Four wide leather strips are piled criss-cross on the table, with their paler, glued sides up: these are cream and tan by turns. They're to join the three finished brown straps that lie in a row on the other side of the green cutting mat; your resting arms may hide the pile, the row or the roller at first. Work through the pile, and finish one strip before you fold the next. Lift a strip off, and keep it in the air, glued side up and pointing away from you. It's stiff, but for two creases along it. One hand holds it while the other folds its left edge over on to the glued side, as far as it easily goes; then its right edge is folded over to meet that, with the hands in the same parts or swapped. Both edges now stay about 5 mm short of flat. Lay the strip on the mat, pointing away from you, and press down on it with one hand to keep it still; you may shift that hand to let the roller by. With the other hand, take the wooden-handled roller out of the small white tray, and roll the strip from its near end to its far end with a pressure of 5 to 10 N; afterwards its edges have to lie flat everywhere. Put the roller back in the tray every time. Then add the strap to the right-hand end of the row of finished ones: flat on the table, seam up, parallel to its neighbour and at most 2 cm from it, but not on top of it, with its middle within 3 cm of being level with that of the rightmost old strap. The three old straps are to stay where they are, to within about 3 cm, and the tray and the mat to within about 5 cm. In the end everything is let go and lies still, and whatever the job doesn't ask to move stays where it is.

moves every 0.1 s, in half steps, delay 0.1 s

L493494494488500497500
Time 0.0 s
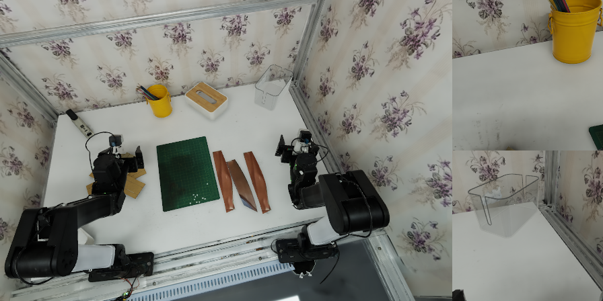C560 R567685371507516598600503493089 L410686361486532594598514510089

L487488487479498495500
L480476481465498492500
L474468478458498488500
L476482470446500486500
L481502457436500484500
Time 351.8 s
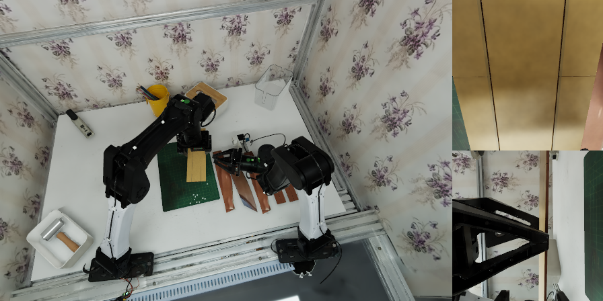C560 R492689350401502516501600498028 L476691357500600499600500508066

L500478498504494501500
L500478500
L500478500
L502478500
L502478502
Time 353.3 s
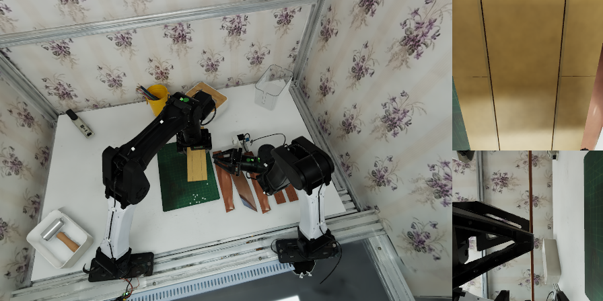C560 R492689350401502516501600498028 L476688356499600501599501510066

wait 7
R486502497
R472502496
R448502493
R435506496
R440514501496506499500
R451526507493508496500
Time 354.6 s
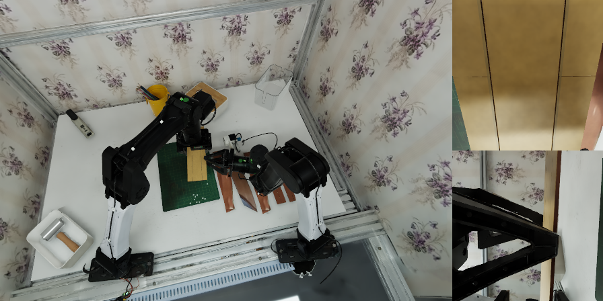C560 R482685346401499511499600502028 L476688356499600501599501510066

R475528513493510496500
R489528514491508494500
R499530514491508494500
R499530512491506494500
R500528510491506494500
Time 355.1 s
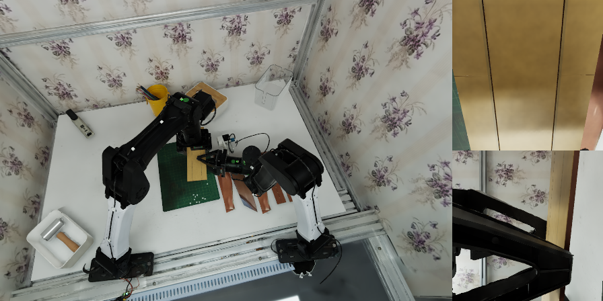C560 R479686347401498513499600502028 L476688356499600501599501510066

R500528508491504494500
R501526506493504494500
R501522504495502497500
R500512502
hold
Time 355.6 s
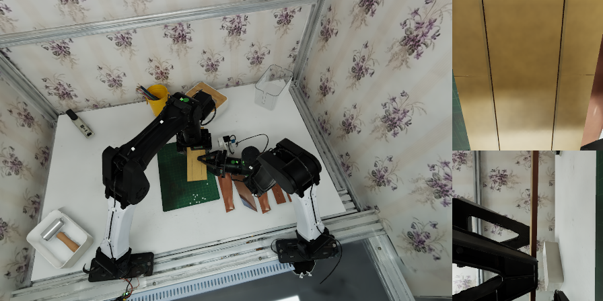C560 R479690348401502515501600499028 L476688356499600501599501510066

R500496500
R500494498
R500496498
R500496498
R500496498
R500496498
R500496498
R500496498
R500496498
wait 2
R500498498500500500472
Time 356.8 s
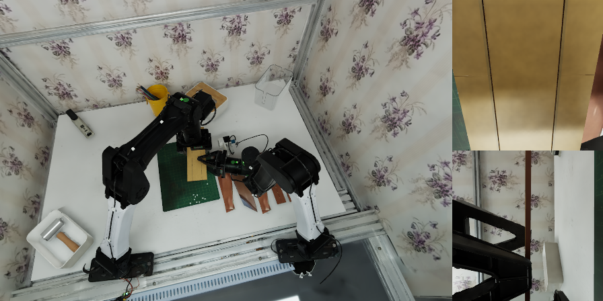C560 R479689348401501516501600499028 L476688356499600501599501510066

R500500498500500500472
R500500498500500500490
hold
hold
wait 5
L500500500498500500522
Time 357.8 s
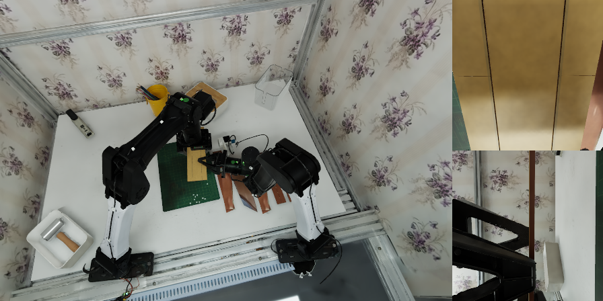C560 R479689348401501516500600499002 L476688356499600501599501510066

L500500500498500500522
L500500500500500500514
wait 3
L498494502501500496500
R499496504 L498486502502498490500
R499496504 L496486501506496473500
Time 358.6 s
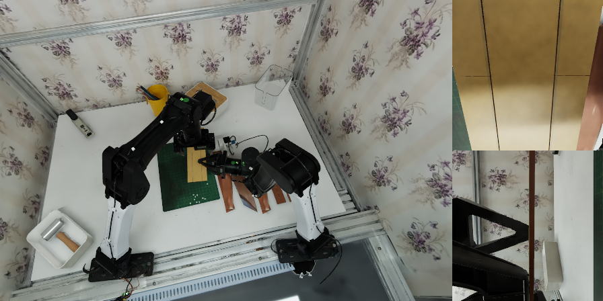C560 R479690348401501515501600499002 L476688356500600500599500510088

R501496504 L496486499512496458500
R503492507 L496476507519492443500
R506490510 L509462523527492432500
R508488510 L522460532530494429500
R513486513 L523464534530494429500
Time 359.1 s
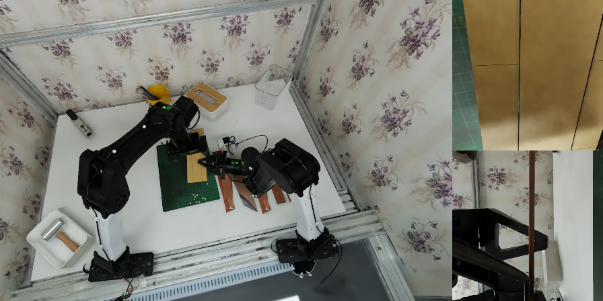C560 R479690348401502515502600498002 L473690353527596502595473517088

R515482516 L529464535531494427500
R517478516 L535460535531496427500
R517478514 L539452537533494425500
R517480514 L538446539534494423500
R515480514 L535442537534492423500
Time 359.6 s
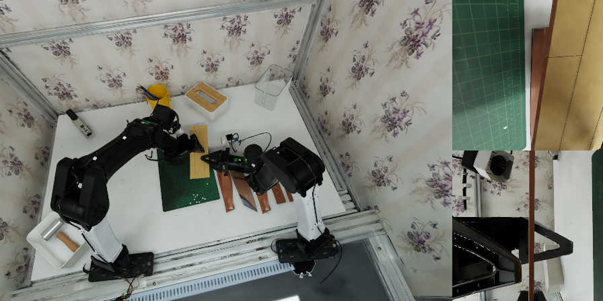C560 R482688351401502517501600498002 L474692355560579513577439520088

R516480512 L532436538536492424500
R514480511 L531430536536492422495
R514478511 L529424535538494422495
R510480510 L523422534540494423493
R510482510 L520418531542494423493
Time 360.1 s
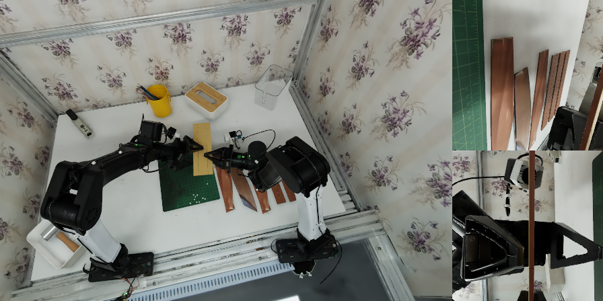C560 R485686353401502517502600498002 L477693357583548527544413521082

R506484508 L515424526541496425493
R505484507 L510434521539496429493
R503484505 L506438512534498438493
R503484505 L501434506534498448493
R503484505 L498430500533500464493
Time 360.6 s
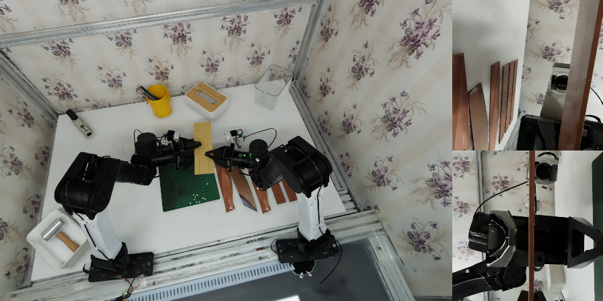C560 R485686353401502516502600497002 L479692361592516536511402515069

R503486505 L497430497530502476493
R501488504 L497438495526502485493
R500492502 L495456495519502490493
L495468493516502493493
L495476493513502495493
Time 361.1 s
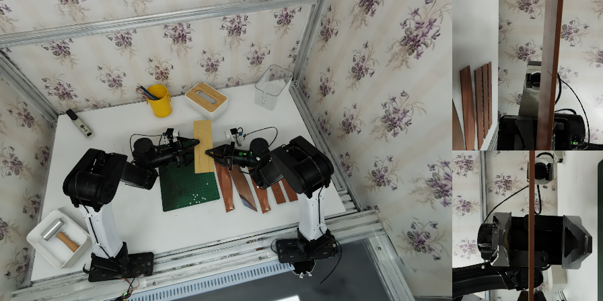C560 R485684354401501516501600499002 L479686361593504537502400507056

L495480495511502496493
L497486495509500498493
L498492498506500499493
L500496498502500500493
L500496500502500500493
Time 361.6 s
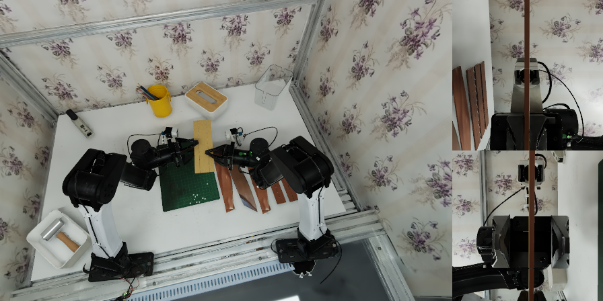C560 R485684354401501516501600499002 L478684361593501536500400502044

L500498500500500500493
L500498502500500500493
L500498500500500500493
L500498500500500500493
L500498502500500500494
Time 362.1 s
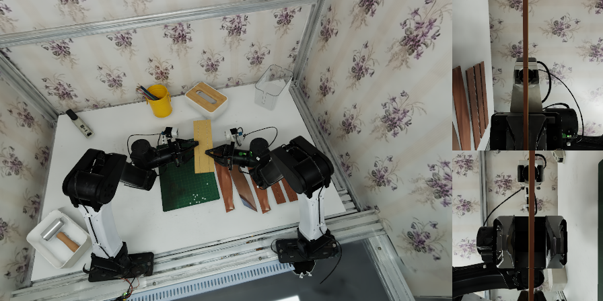C560 R485684354401501516501600499002 L478684361593501536500400502031

hold
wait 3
L494498501
L488500499
L472500498
L460500495
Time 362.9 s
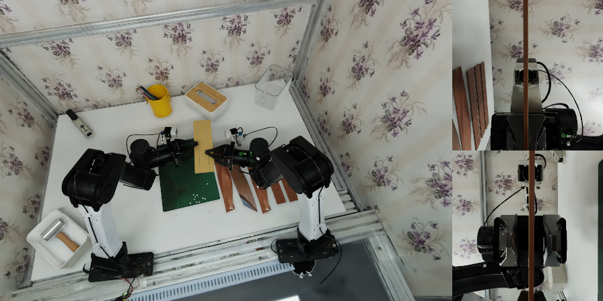C560 R485684354401501516501600499002 L476684361593501537500400502028

L461504491
L468508489
L485516486
L492528488
L500540492
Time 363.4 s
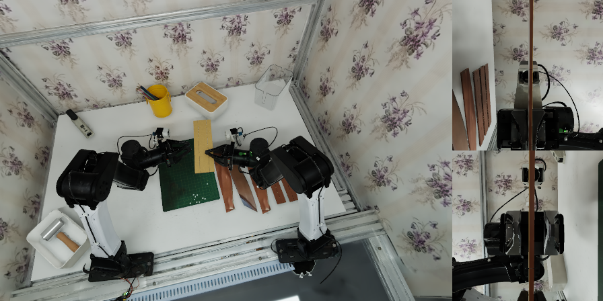C560 R485684354401501516501600499002 L470684361593500537500400501028

L504552493
L512542494
L519528496
L525512499
L531508501
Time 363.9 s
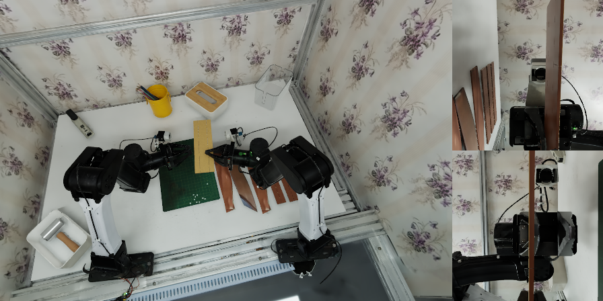C560 R485684354401501516501600499002 L471689360593500536500400502028

L528504504
L521500507
L512500511
L508500510
L506500510
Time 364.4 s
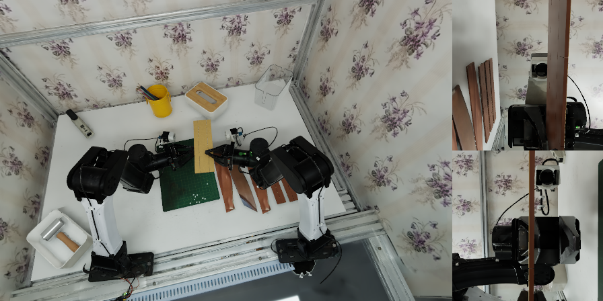C560 R485684354401501516501600499002 L474689359594501535500400502028

L506500508
L506500508
L506500508
L505500505
L503502503
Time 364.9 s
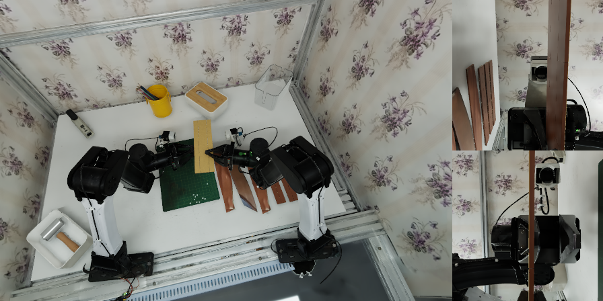C560 R485684354401501516501600499002 L475689360593501536500400502028

hold
hold
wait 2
L500496500
L500490500
L500484500
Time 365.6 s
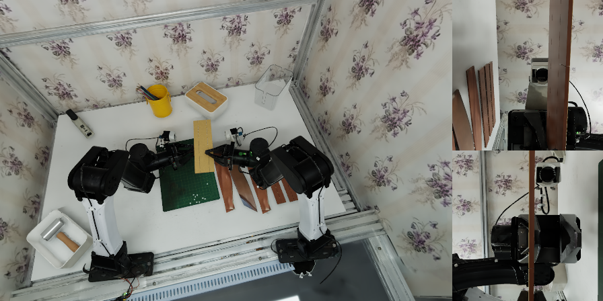C560 R485684354401501516501600499002 L475690360593501536500400503028

L502476500
L502472500
L502472500
L504478499
R500504500 L506478499
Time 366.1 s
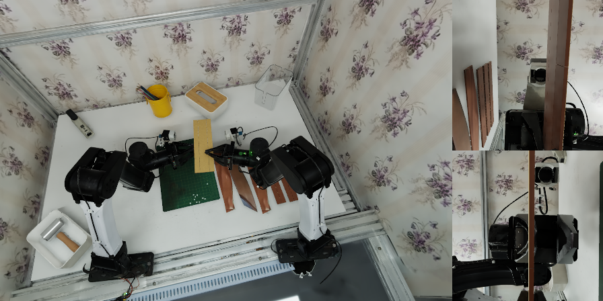C560 R485684354401501516500600499002 L475688361593502537500400505028

R500504500 L506480499
R500504498 L504480499506500499500
R500504498 L502480500506500499500
R500504500 L500480500506500499500
R500504498 L500480500506500499500
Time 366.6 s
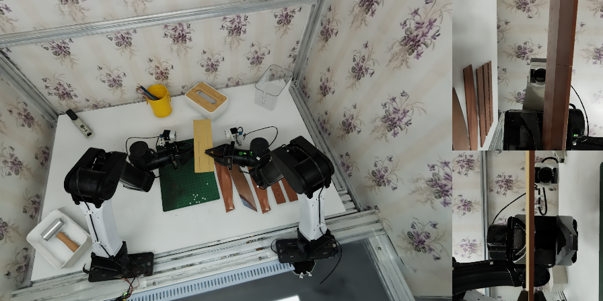C560 R485684354401501516500600499002 L476688360593502537500400506028

R500504500 L500482500508500500500
R500504500 L500484500508500500500
R500506500 L500486500506500499500
R500508498 L500490500
R500506500 L500492500
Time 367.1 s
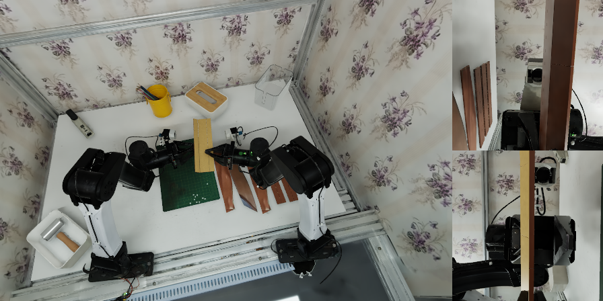C560 R485683354401500516500600500002 L476686361593502537500400504028

R500506500 L500494500
R500506500 L500496500
R500506500 L500496500
R500506500
R500506500
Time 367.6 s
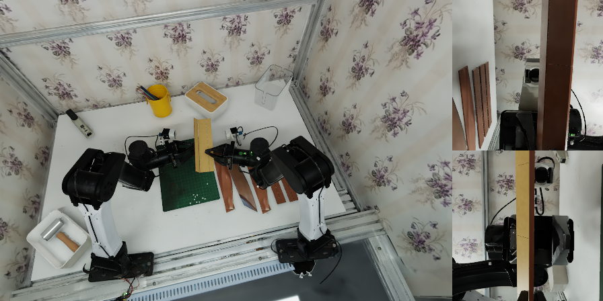C560 R485683354401500516500600500002 L476686361593502537500400503028

R500506500
R500506500
hold
hold
hold
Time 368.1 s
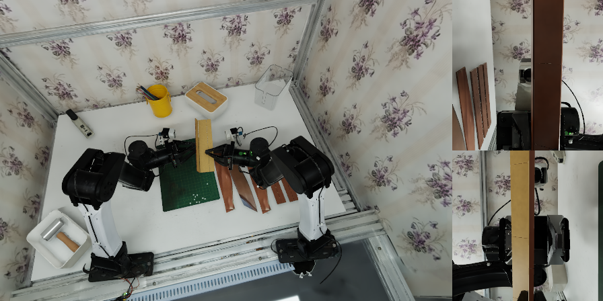C560 R485684354401501516501600499002 L476685361593501537500400502028

hold
hold
L500504500
L500504500
L500504500
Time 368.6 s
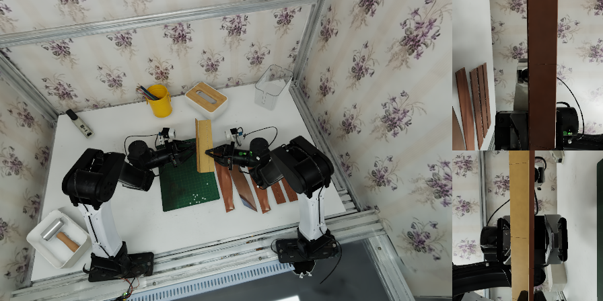C560 R485685354401501516501600498002 L476685361593501537500400501028

R500496498 L500504500
R500496498 L500504500
R500496498 L506504499
R500496498 L512502501
R500496498 L516502500
R500496498 L520504500
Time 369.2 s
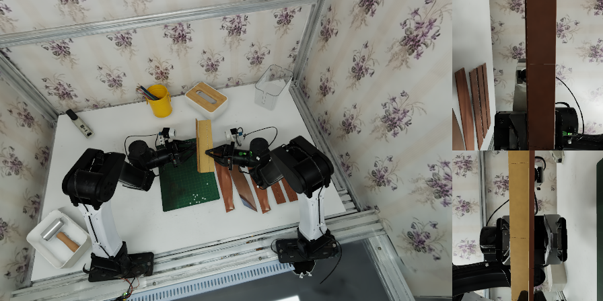C560 R485685354401501516501600498002 L477684361593500537500400501028

L520508500494500501500
L520512500491500502500
L518516500487500503500
L516520500485500503500
L515524499485500505500
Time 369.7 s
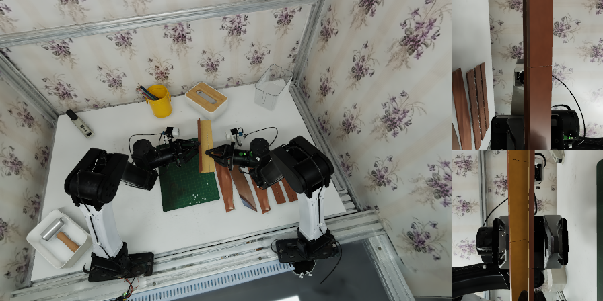C560 R486685354401501516501600498002 L480684361593501537500400503028

R500496502 L515530499483500504500
R500496502 L513532499480500506500
L509534496480500506500
L507534495480500506500
R500496500 L505534495483500504500
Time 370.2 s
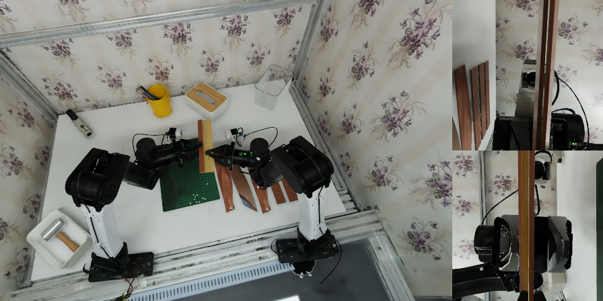C560 R486685354401501516501600498002 L481686361593504536502400508028

R500496500 L505534495483500504500
R500496500 L505534495483500504500
R500496500 L505532495485500505500
R500494500 L503532495485500503500
R500494500 L503520495493500503500
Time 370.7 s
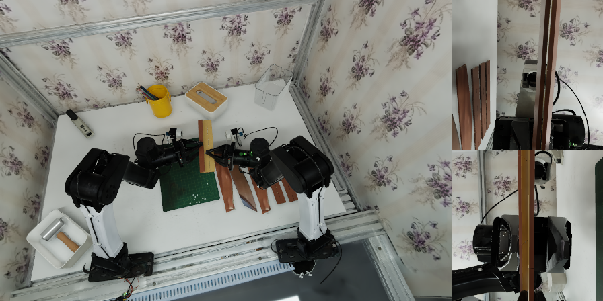C560 R486685354401502516501600498002 L482686362593505536502400509028

R500494500 L501510496500500500500
R500494500 L499500496506500499500
R500494500 L495492495511500496500
L493490494513500497500
L489492495511500496500
L489498495507500497500
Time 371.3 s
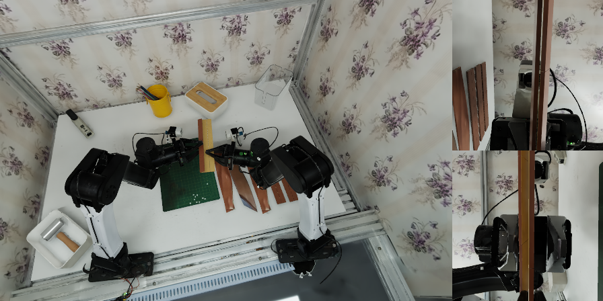C560 R486684354401500516500600500002 L482684362593502536501400504028

L491504494
L494508492
L494510492
L493510494
L494512492
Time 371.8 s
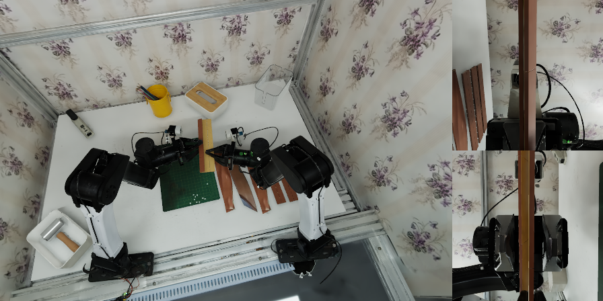C560 R486684354401500516500600500002 L482683362593501536500400501028

L495510495
L495510497
L498508500
L500510500
L500510498
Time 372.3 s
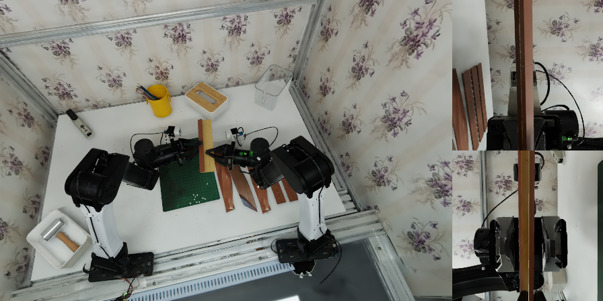C560 R486684354401501516501600499002 L481683361593500536500400501028

L500506498
hold
hold
hold
L500500500500500500472
L500500500500500500472
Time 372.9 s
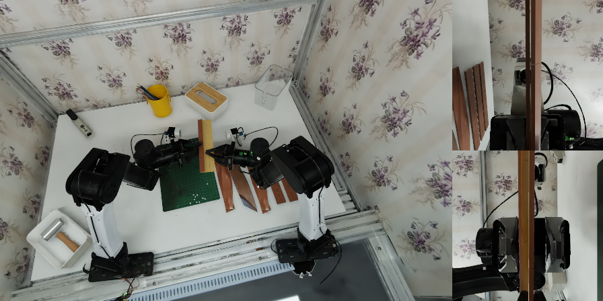C560 R486685354401501516501600498002 L481684361593500536500400501011

L500500500500500502489
hold
hold
hold
hold
hold
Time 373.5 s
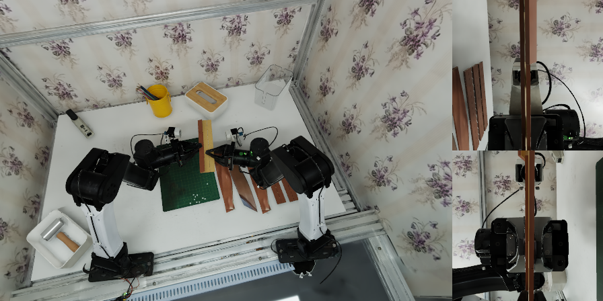C560 R486685354401502516501600498002 L481684361593500536500400502004

hold
hold
hold
hold
hold
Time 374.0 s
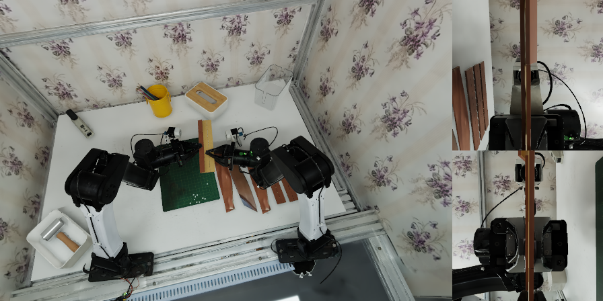C560 R486685354401502516501600498002 L481684361593501536500400503004

hold
R500496500502500500525
R500496500502500500525
R500498500500500500517
R498508500 L500492502
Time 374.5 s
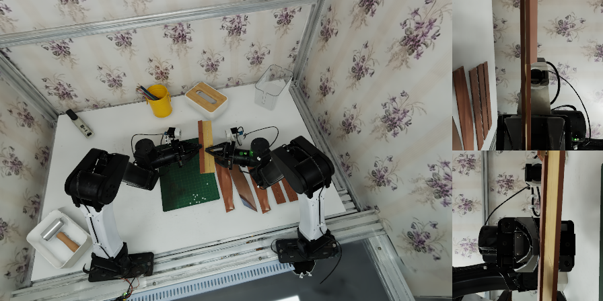C560 R486683354401500516500600501025 L481685361593503536502400502005

R500510500 L500492502
R500510500 L502492500
R518512502 L500492502
R536514504 L500492502
R552514506 L500492502
R559514501 L502494502
